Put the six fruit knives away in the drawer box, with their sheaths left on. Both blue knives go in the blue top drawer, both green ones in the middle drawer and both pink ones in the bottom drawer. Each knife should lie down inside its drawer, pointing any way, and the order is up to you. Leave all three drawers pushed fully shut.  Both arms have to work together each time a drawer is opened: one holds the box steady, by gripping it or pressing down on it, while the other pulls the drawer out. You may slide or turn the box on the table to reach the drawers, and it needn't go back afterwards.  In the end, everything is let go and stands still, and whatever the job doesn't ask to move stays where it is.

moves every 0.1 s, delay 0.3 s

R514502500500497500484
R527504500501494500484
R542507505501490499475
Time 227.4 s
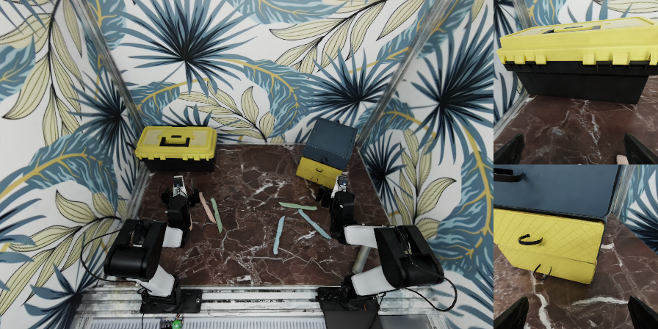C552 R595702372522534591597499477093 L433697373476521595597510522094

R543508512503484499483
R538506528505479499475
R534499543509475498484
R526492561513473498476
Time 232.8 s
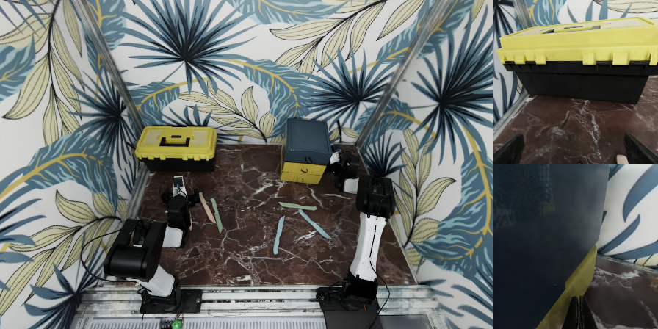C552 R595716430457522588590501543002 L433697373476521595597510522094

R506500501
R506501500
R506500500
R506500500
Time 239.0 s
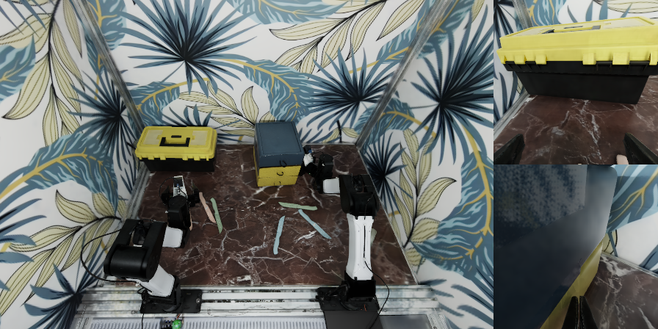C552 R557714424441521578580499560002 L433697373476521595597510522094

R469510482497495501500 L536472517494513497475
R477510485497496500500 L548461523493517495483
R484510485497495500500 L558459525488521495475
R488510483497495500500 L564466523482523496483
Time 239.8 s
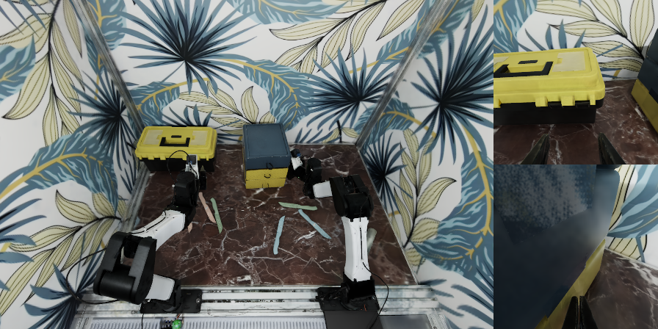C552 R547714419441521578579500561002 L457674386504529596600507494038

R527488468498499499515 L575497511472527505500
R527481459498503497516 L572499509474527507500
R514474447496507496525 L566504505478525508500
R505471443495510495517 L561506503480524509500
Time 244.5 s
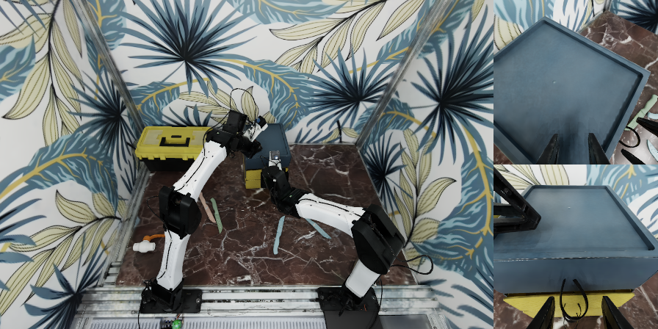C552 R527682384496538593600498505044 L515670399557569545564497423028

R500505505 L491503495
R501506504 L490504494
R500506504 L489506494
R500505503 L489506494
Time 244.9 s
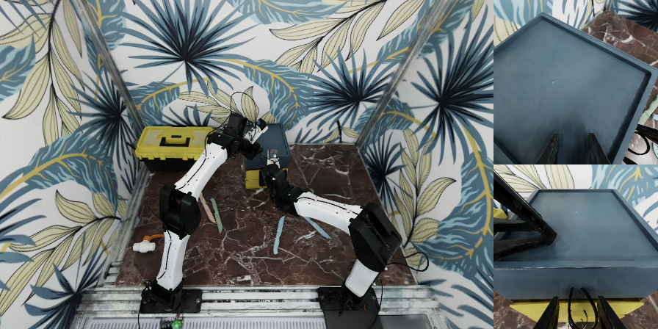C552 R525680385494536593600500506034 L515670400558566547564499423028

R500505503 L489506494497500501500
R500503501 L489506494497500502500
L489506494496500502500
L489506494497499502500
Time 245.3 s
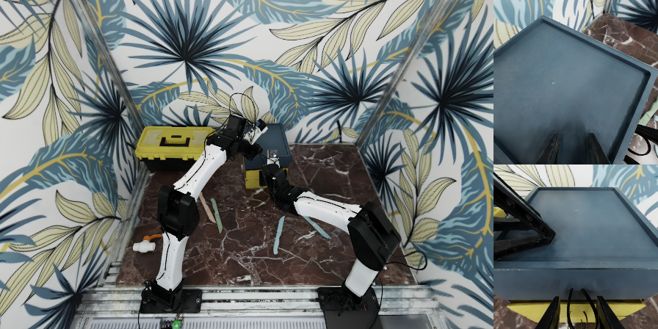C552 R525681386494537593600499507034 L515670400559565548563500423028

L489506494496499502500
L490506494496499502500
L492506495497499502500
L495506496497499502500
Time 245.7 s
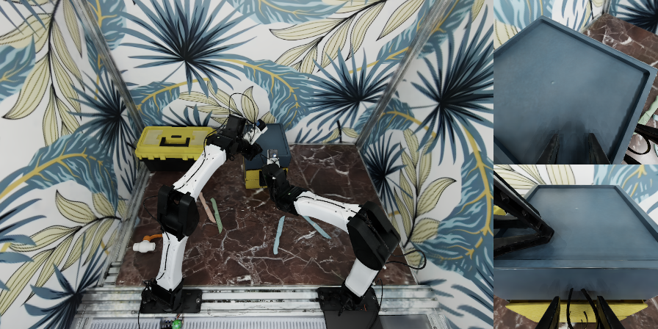C552 R525681386493537593600500507034 L515670400559565548563500422028

L497505497
L499505498
L499505498
L499505499
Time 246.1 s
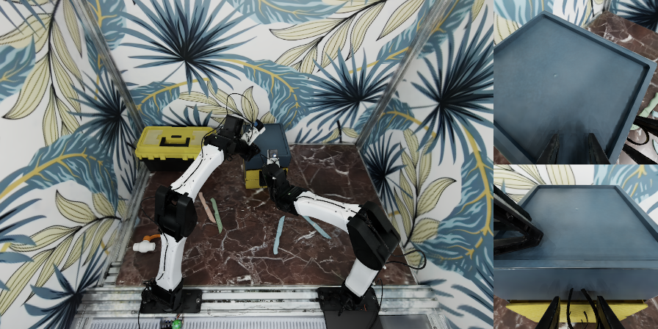C552 R525681386493537593600500507034 L513670399559566547563499423028

L499504499
L500503499
L500503499
L500503499
L500503499
L500503500
L500503500
L500503500
R500500500500501500495 L499506499
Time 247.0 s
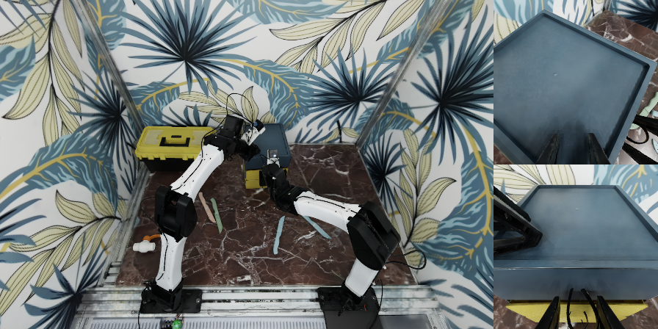C552 R525681386493537593600500507034 L513670399559566547563499423028

R501500501500501500495 L498509498
R500500500500500500492 L497512497
R501500501500500500494 L496515496
R499500500500500500492 L495517496
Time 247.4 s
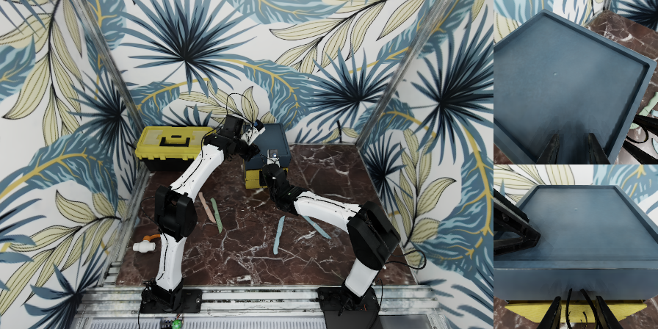C552 R526681387494537593600499507029 L513670398559566547563499423028

R500500500500500500493 L495519496
R500500494500500500493 L495519496497500501500
R501500488 L495519496496500501500
R502500472 L495519496495500502500
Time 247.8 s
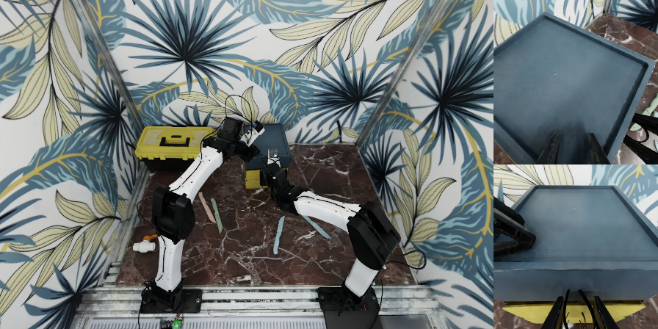C552 R526681387494537593600499506027 L513670398559564549563501423028

R503501457 L496519496495500502500
R505501441 L496519496495500502500
R505501435 L495520496495500502500
R505501431 L496519496495500502500
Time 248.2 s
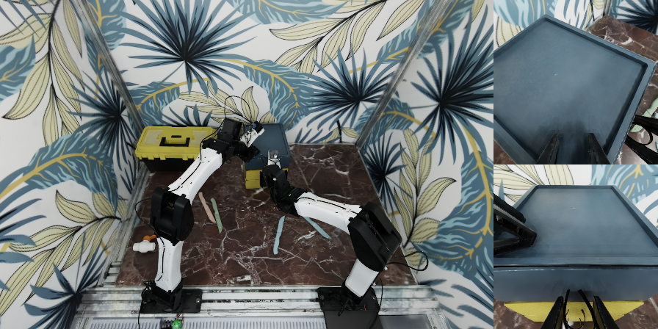C552 R526681382494537593600499506027 L512670398560563550563501423028

R505501431 L496519497495500502500
R505501436 L496519497495500502500
R505501441 L496519497495500502500
R505501454 L496519497495500503500
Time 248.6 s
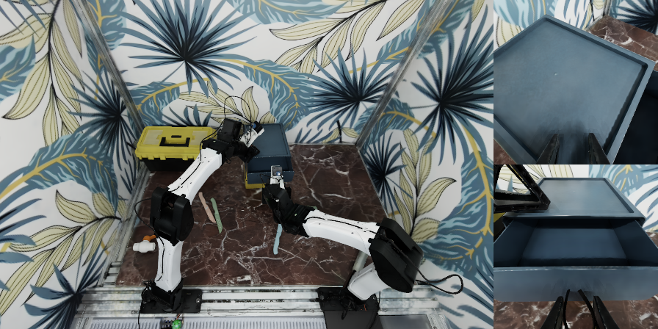C552 R527681362495536593600499506027 L512670398560563550563501423028

R504501464 L497519497495500503500
R504500478500499500519 L500511500495500503500
R503500486500499500519 L504503504495500503500
R505501491500500500527 L506496505495500502500
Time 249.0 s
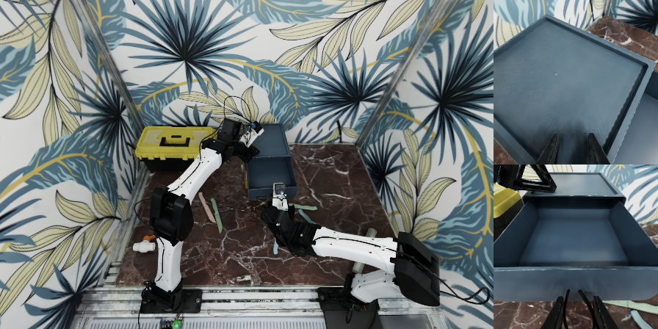C552 R528681348495536593600499505027 L512670398560562550563501423028

R507503494499501499515 L507490505497500501500
R508501490499501499508 L506478505
R508499485 L505465505
R509495476 L507457491504498498483
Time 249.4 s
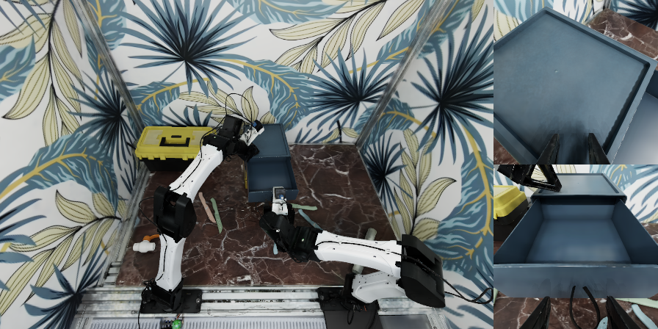C552 R527680345493536593600501507059 L512670398558568545564497423028

R510493470 L510451476506496497483
R522500470493495495485 L513453454507492497486
R535506473486489493485 L518446440510490495495
R550519480478482490489 L518444430515486491500
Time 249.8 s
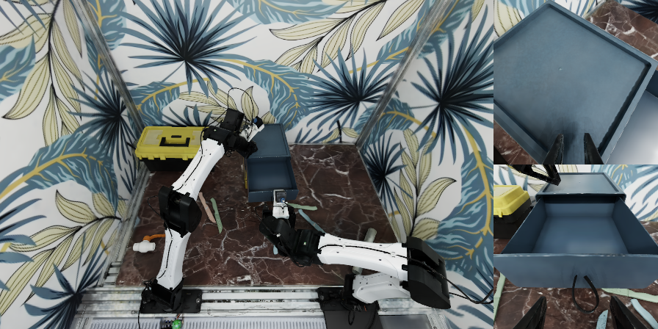C552 R526679339491537593600501509059 L510669396552575542567496426012

R557536483472476485500 L519448432518483488500
R559552486469472481500 L517459440521480486500
R555561485467468480500 L517463448524477483500
R551564484467466482500 L515473457525476481500
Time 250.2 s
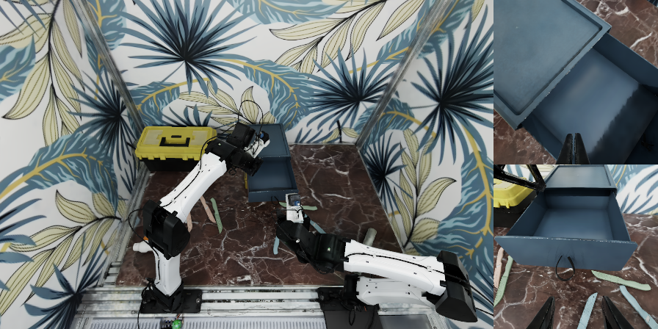C552 R540677335483548586598503518042 L513666367543579543572498431004

R546562484468465486500 L514479463525475479500
R541557484472464490500 L513485478525476478500
R538551486476463494500 L512490489524476476500
R531543488482464498500 L511492503522478476500
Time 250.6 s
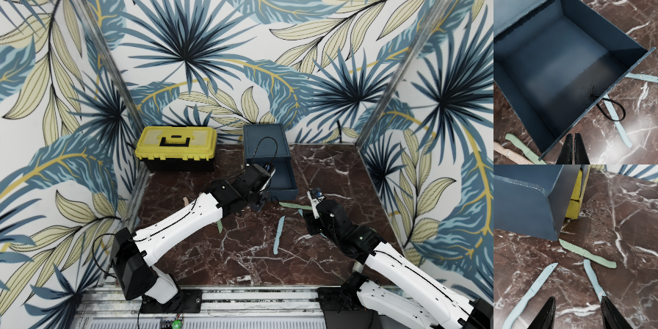C552 R565692337483574565595494532042 L514672342534574558581508442004

R524533490487466500500 L512491510520481476500
R506513493495472503500 L514476514517486476500
R494500496501479503500 L517468514514491477500
R488494496502485504500 L519464512511495479500
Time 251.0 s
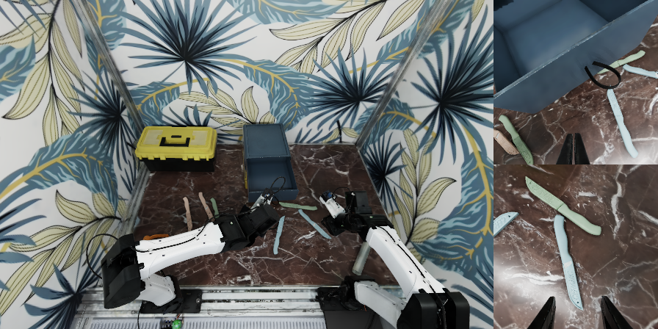C552 R584709335479590539586498551042 L513684336525564572589515457004

R490496495501491504500 L518467509509497482500
R491496495500494504500 L516471507508498484500
R492497495499496504500 L516472506507498485500
R494497496499497503500 L515475505506499487500
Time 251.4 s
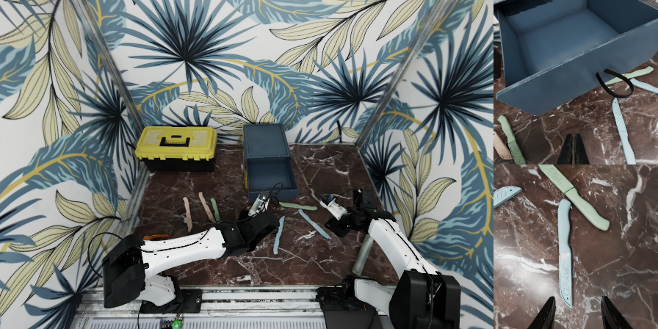C552 R584710336473589536578498563042 L513683338524558578592511463004

R496497497 L512478504505500489500
R498498498 L510481504504500491500
L508484503503500493500
L506487502502500494500
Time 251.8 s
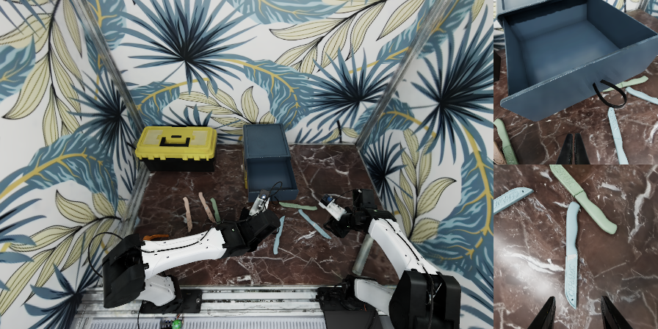C552 R583709335470589534575500566042 L515680338526554580593507465004

L504489501502500496500
L502493500
L500496500
L499498500
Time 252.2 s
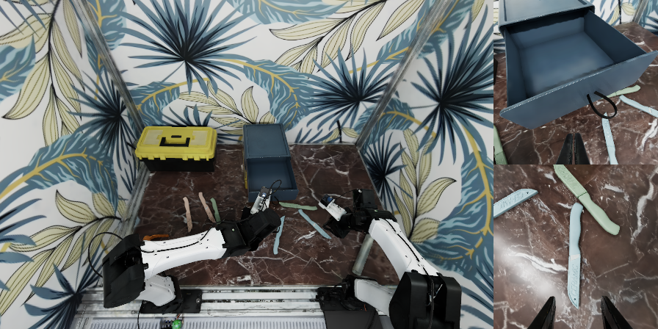C552 R582709334469589534575501566042 L517677339529550581594502466004

hold
hold
hold
hold
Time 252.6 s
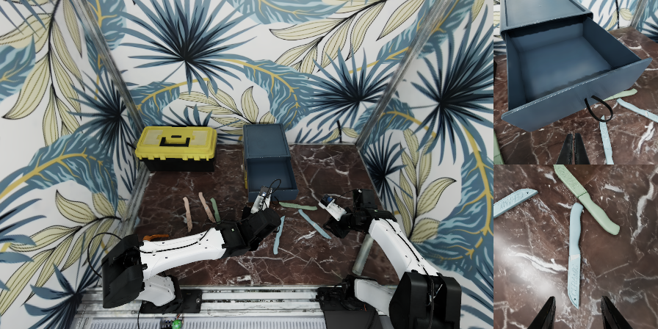C552 R582709334469589534575501566042 L518676339530549582594501465004

R492509509
R483518517
R474529524500502500500
R472536528500504500500
R480536524500505499500
R487532521502505499500
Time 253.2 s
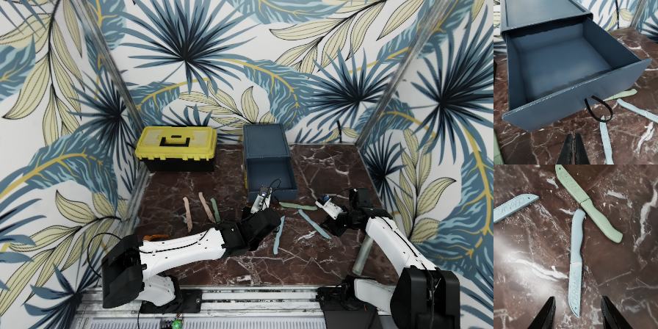C552 R577712338468589533573501568042 L518676339530549582594501465004

R494524516503505499500
R497521510502504499500
R499518505501503499500
R500517501
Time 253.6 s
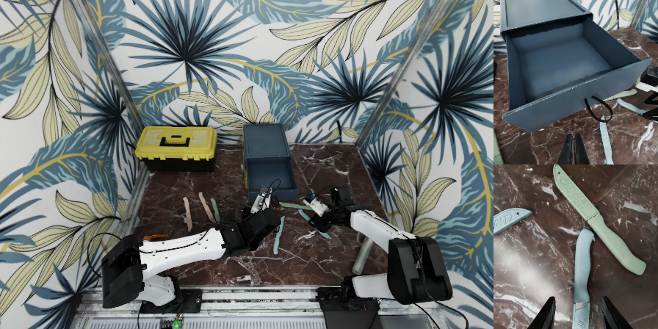C552 R571721344468589533575502567042 L518676339530549582594501465004

R500517497
R501517496
R501516495499500499491
R501515494498500498491
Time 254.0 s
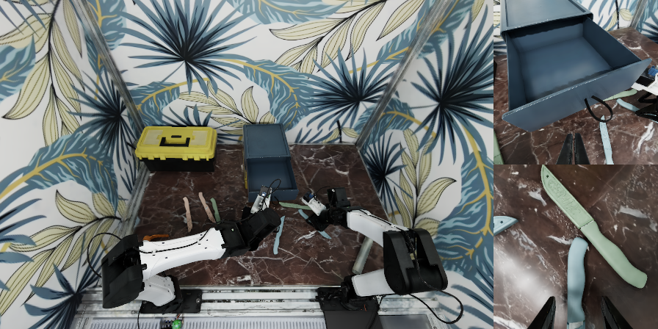C552 R571724347469588536576501565042 L518676339530549582594501465004

R501513494498500498495
R501512494
R501511494
R501511493
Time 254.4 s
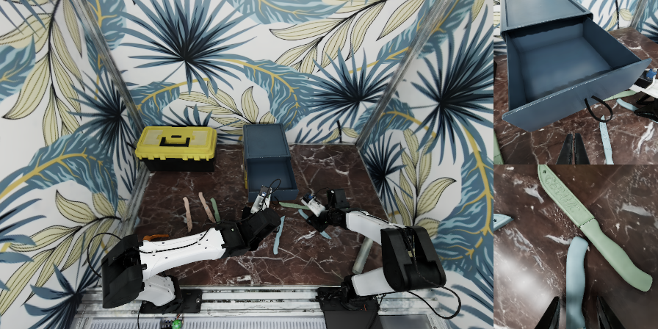C552 R571725347469588536576500565034 L518676339530549582594501465004

R501511493
R501511493
R501510494
R500505497
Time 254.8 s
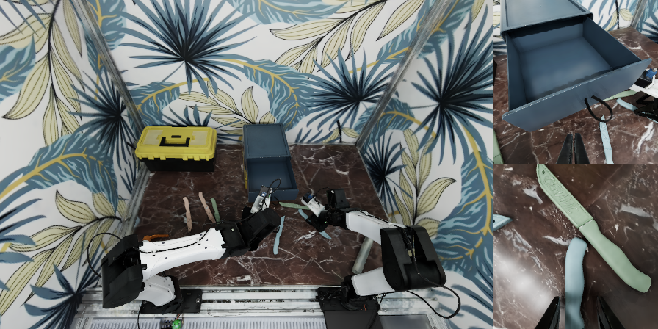C552 R571726347469588536576500565034 L518676339530549582594501465004

R500504497
R501504496
R501504496
R501504495
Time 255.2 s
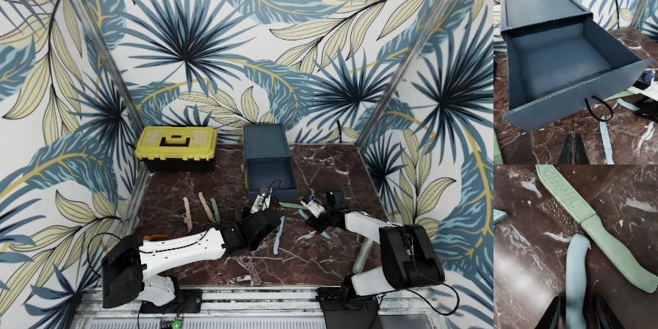C552 R571727346469588536576499565034 L518676339530549582594501465004

R500502497498500500490
R498500499498500500490
R499499500498501500486
R500499500498501499491
R501499500499501499488
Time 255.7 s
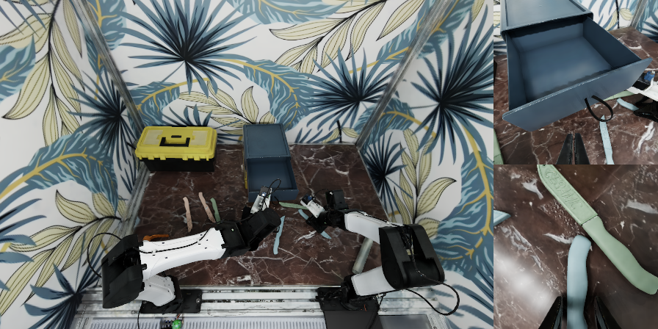C552 R570727346469588536576500566024 L518676339530549582594501465004

R502498501499501499492
R502497501499501499485
R502496501499501499486
R502490501499501499486
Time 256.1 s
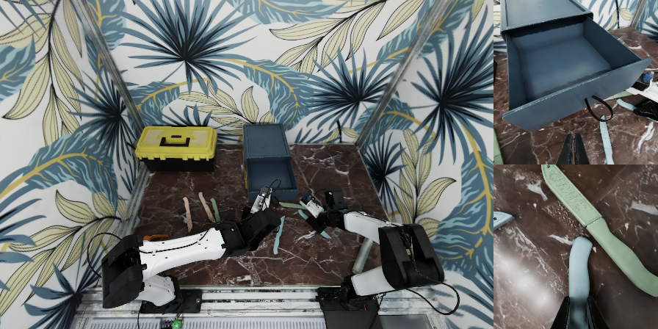C552 R570727346468588536575501566015 L518676339530549582594501465004

R502484501
R502472501
R501461502
R500440510503503503490
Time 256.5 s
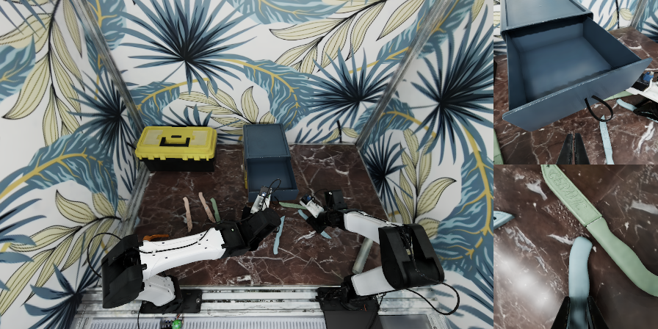C552 R570727345470589534576501565015 L518676339530549582594501465004

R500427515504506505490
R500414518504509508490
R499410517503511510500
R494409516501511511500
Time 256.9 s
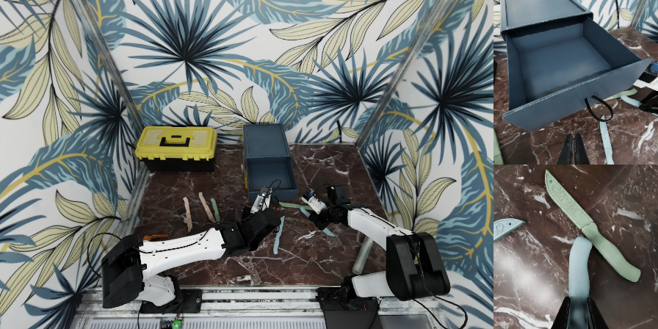C552 R570714348470588536577500564000 L518676339530549582594501465004

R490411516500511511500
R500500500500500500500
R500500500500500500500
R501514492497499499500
